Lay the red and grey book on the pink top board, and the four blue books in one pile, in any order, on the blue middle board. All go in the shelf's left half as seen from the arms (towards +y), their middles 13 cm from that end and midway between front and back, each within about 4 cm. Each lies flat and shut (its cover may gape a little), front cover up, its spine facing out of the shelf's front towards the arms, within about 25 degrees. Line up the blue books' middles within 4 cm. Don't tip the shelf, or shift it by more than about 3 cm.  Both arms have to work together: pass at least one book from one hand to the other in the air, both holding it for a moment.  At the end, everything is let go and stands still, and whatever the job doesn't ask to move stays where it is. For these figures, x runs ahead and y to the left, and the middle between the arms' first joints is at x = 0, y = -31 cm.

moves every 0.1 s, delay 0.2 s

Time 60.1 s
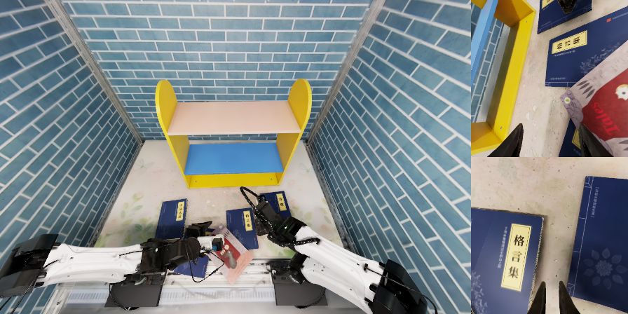C552 R530692308485589544596503527012 L479681296553558563518564426059

R484498466488504493500 L496505478513509511500
R483498466488503493488 L495505479514509511500
R483498465488503494488 L494504479514509510500
R482497465487502495500 L494504479514510510500
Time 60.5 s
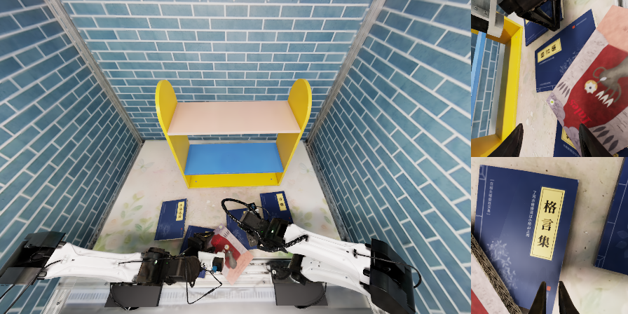C552 R523693297489595531595501530006 L481682286556556560502572431059

R489497475490503496500 L493503475516512510500
R498497486494504497500 L493503472518513511500
R504497494497504497500 L492503468520515511500
R505496497498503497500 L491502470522515511500
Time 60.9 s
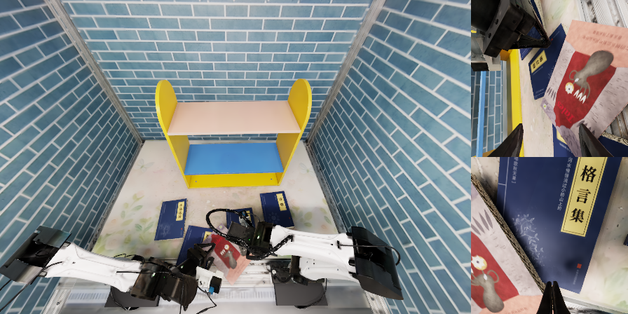C552 R516693288492598521595501532000 L482682276562554557486579440059

R504496498499502497500 L492499484517509507500
R504496498499501497500 L493497487516507506500
R503497499 L494496488515507505500
R503498499 L495496484515508505500
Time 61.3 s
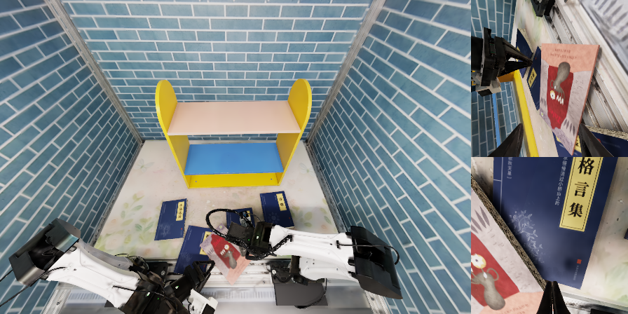C552 R517693287494598519596501529000 L481684265567552553469585457059

R502499500 L498493490512506503500
L503495500509502501500
L507495506506499499500
L509497507505498498500
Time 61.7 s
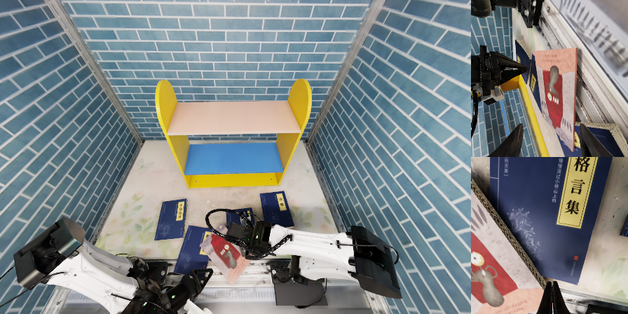C552 R517692286496598518596499529000 L480685260569551551460586469059

L509498508503498498500
L508499508503498498500
L508500508502499498500
L507503507
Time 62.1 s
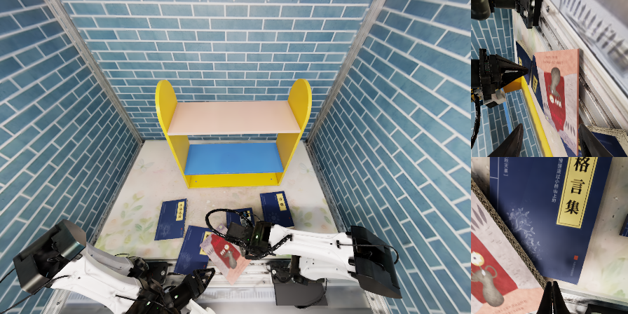C552 R517692286496598518596499529000 L482685261569549553460587472059

L504503505
L502502502
hold
L500501502
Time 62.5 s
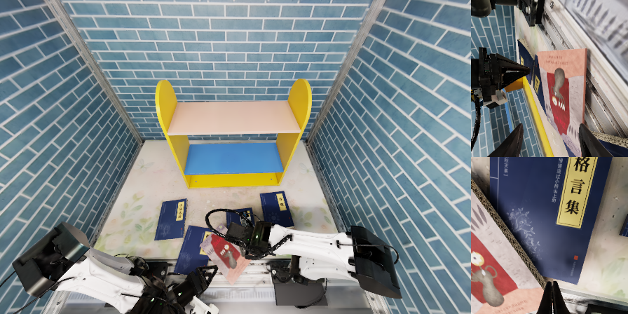C552 R517692286496598518596499529000 L484686262570548554461588472059

L499502502
L499502502
L499502501
hold
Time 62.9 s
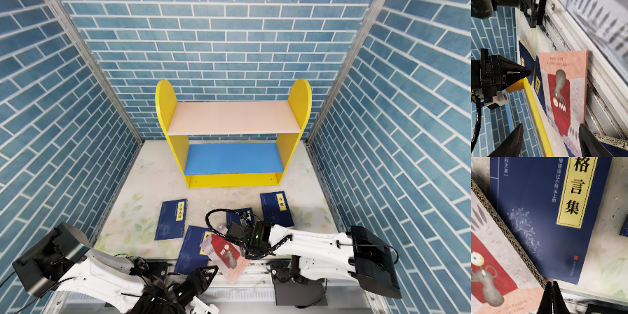C552 R517692287496598518596499529000 L484686262570547553461588473059

hold
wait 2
R501503499499495502500 L501508499
R502505498498490504500 L502516496
R503508496497485505500 L502522494500499500500
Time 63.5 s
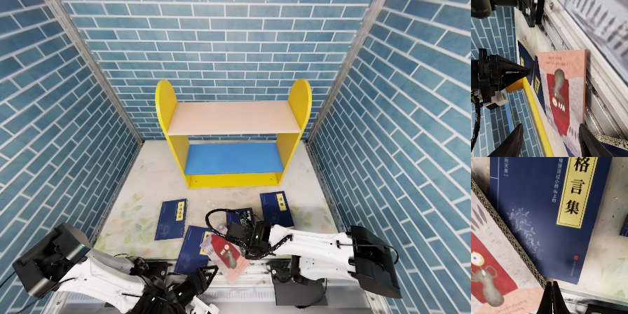C552 R517692287496598518596499529000 L484686262570547554461588473059

R505510493495482506500 L504522492
R505511491494480506500 L508513494498498495500
R503512491494479507500 L510506498498498494500
R501514491495483505500 L512501501498498494500
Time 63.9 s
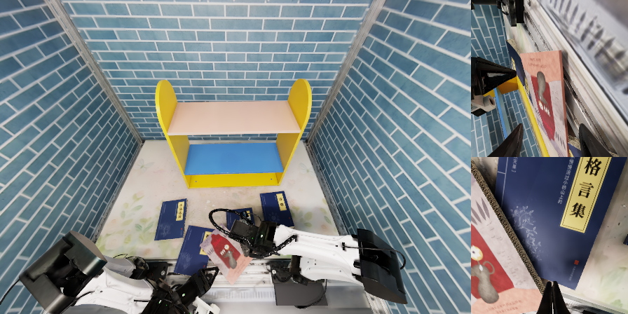C552 R518693287490598516592503539000 L484695262567550555456586475059

R499516492496488504500 L512500504499498495500
R498518493497493503500 L511503506500499497500
R499520495497496502500 L511504505
R500516495497497502500 L512503504
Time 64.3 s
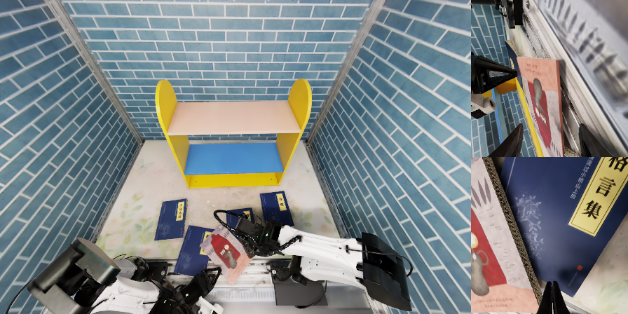C552 R519696286485598511586508551000 L486697262568548555460587473059

R500511496498498502500 L512502504
R499506496498498502500 L512502504
R500506495 L512502504
R502506495 L513502504499503501500
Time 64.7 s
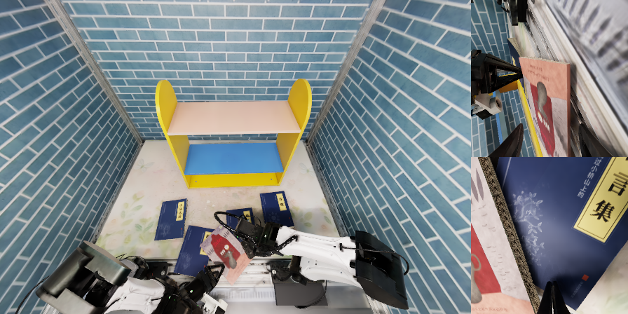C552 R518699286484598511585508553000 L489698265568546557463589472058

R502506495 L514502503499503501500
R503505495 L516501503499503502500
R502503497 L516500502499503502500
R501501498 L517499502499503502500
